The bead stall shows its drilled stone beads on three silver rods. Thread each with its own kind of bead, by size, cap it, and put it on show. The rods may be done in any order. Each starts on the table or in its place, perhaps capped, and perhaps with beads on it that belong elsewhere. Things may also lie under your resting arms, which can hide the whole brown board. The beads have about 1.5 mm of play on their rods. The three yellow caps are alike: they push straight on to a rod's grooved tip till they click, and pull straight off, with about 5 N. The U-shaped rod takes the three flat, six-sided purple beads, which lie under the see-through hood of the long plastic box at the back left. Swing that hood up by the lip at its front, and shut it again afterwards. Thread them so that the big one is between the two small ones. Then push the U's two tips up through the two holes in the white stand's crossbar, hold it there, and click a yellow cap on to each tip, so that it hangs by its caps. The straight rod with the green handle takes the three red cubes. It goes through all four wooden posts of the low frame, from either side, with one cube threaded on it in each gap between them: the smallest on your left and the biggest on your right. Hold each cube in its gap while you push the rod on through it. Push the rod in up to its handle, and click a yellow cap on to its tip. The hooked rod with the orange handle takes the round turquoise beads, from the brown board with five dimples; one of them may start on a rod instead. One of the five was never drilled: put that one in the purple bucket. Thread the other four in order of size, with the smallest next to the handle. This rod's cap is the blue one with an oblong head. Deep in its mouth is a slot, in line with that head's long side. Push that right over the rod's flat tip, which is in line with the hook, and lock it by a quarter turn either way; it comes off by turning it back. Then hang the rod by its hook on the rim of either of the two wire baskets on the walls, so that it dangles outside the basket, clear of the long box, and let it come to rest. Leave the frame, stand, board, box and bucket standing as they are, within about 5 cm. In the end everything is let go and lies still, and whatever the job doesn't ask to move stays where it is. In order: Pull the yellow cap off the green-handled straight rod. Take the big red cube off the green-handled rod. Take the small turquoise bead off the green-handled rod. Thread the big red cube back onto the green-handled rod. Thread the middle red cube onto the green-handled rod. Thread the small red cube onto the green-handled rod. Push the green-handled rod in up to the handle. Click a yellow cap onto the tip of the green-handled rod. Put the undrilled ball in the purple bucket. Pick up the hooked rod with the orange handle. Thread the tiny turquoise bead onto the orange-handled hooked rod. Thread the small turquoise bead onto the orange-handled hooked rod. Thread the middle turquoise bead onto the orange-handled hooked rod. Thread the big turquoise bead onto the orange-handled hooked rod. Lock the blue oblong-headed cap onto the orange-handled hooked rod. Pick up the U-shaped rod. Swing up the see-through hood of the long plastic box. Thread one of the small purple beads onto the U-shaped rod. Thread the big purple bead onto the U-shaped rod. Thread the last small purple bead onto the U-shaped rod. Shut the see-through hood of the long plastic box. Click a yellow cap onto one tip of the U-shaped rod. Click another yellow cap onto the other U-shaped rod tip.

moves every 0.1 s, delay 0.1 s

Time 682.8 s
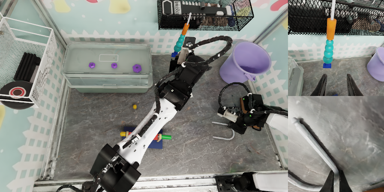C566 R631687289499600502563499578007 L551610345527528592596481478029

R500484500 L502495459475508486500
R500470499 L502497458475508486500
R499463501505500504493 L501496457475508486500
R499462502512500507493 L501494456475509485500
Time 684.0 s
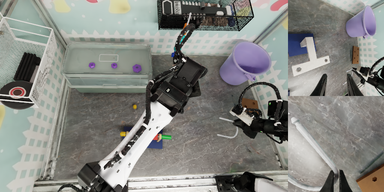C566 R625667289478592531565490576007 L556621315557568546579439493029

R468458516527496516493 L501486462476508484500
R467456516527497516493 L501488463475508484500
R465454516527497517493 L501491463475508485500
R464451516528497517493 L501493464474509486500
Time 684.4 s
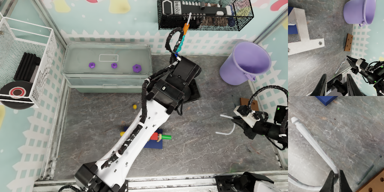C566 R617657291465579550565482574007 L558622306568568526570428504029

R475461514522498513493 L500491472481507489500
R475460514522498513493 L501490474481507489500
R474457515523499513493 L502494475479507489500
R478463512520498510493 L500496480482506491500
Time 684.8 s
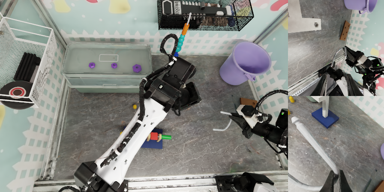C566 R608647293454562564567477571007 L560622298577563506562423516029

R477456513523499511493 L501500481480506491500
R477453514524499513493 L503502482478507490500
R480461511521499510493 L502503485481506492500
R482457511522500510493 L502504487480506492500
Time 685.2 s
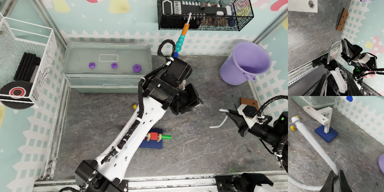C566 R600640295447547570569475568007 L561622293582556493556421526029

R484456511522501510493 L502501488481506492500
R484457510522501510493 L502499488481506492500
R490462509520502508493 L501499490484504494500
R494464509519502507493 L502498490487504494500
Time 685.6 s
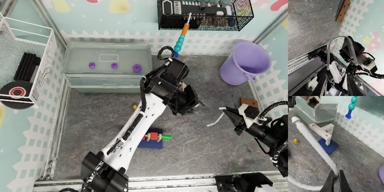C566 R594634296442534574570474567007 L563624291585549481553423535029

R495465508518502506493 L504497491490503495500
R494466506518502506493 L505499492491503495500
R494467505517502505493 L506500493492503496500
R496469504516502505493 L506500494493503496500
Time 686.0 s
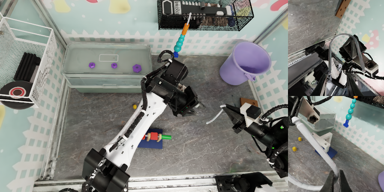C566 R592630298440525576571473565007 L563624290586545477551424541029

R497469504516503505493 L507500494493503496500
R497469504516502505493 L507499493493503496500
R497471503515502504493 L506499493494503496500
R500473503513502503493 L504499494495503496500
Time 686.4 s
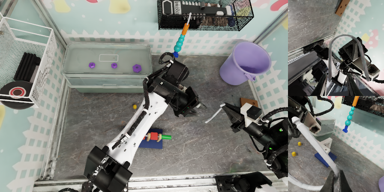C566 R590627298439519577572472563007 L565625289587543474550425543029

R501477502511502502493 L502499495496502497500
R502480502510502502493 L501498496496502497500
R502481501510502502493 L501498496497502497500
R502481501509502502493 L501497496497502497500
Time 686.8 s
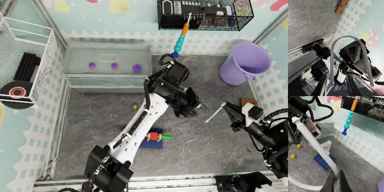C566 R589626299439516578572471563007 L566626289587542473550425544029

R501483501508502501493 L501497495497502498500
R501485500507501501493 L500497496498502498500
R500489500505501501493 L500498497
R500494500503501500493 L500499498
